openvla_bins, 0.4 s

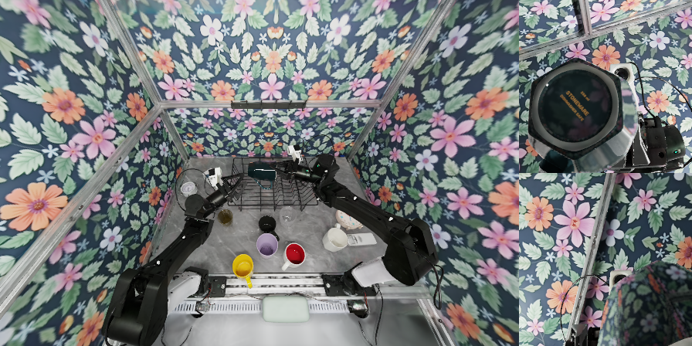R 52 -26 606, -96 -24 13, 2 41 91, 6. L -67 29 608, 78 -59 21, -3 -36 -93, 95. Camera 801, 0 -63 -77

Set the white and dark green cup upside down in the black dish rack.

127 127 128 128 128 129 0 128 128 128 128 128 128 255
